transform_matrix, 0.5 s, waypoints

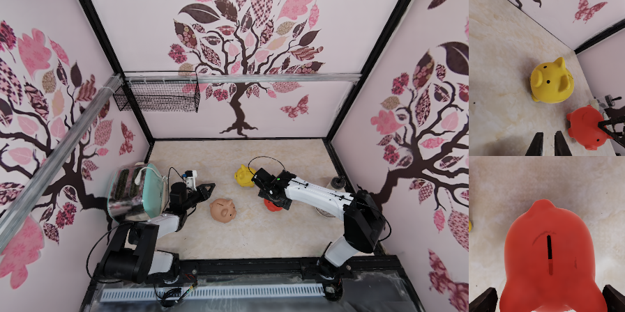R 271 -133 110, 37 -20 -91, -51 -86 -1, 89. L 321 154 132, 69 -67 -28, -25 -58 78, 9. Camera -135 62 883, 65 -1 -76, -2 -100 0
right matrix: 0.781 -0.505 0.367 0.271 -0.464 -0.863 -0.200 -0.133 0.418 -0.014 -0.908 0.110; gripper: 0.089
left matrix: 0.685 -0.247 0.686 0.321 0.464 -0.577 -0.672 0.154 0.562 0.778 -0.280 0.132; gripper: 0.009

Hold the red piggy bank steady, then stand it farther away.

right matrix: 0.797 -0.498 0.342 0.271 -0.453 -0.867 -0.206 -0.133 0.399 0.009 -0.917 0.099; gripper: 0.090
left matrix: 0.685 -0.246 0.685 0.321 0.464 -0.577 -0.672 0.154 0.561 0.779 -0.281 0.132; gripper: 0.008
